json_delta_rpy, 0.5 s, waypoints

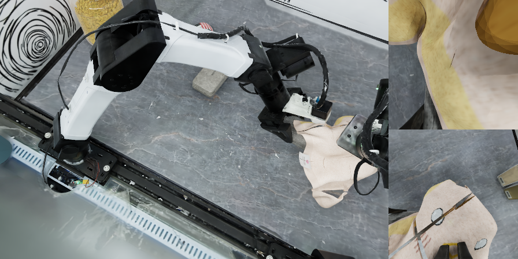R 272 -270 173, 54 -11 -83, -16 -99 2, 9. L 288 -147 76, -9 -67 -73, -99 13 1, 62. Camera -91 -71 713, 38 19 -91, 47 -88 1

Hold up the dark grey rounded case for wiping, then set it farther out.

{"right": {"position": {"x": 22.2, "y": 3.4, "z": 7.0}, "rotation": {"roll": 0.7, "pitch": -0.8, "yaw": 1.5}, "grip": 0.00}, "left": {"position": {"x": -0.7, "y": 0.8, "z": 1.3}, "rotation": {"roll": -0.1, "pitch": 0.0, "yaw": 0.0}, "grip": 0.23}}
